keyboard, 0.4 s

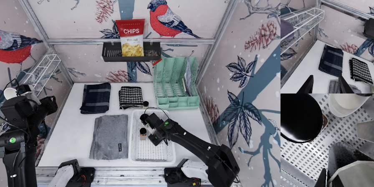R 91 800 304, -11 97 19, 73 -5 68, 8. L -427 493 367, -21 38 90, 92 -23 32, 39. Camera 896, 0 77 63, 100 0 0

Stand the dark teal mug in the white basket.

R> x6 L> a55 r15 s5 k2 q2 l1 x1
